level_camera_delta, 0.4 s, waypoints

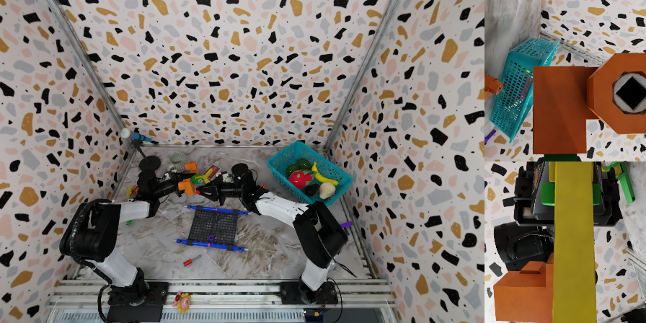R -150 659 412, -98 19 9, 15 91 -39, 14. L -204 716 517, 81 13 58, -15 -90 41, 16. Camera 889, 1 76 64, 100 -1 0

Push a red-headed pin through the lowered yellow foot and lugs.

R500504510500500500486 L500500500500500500484
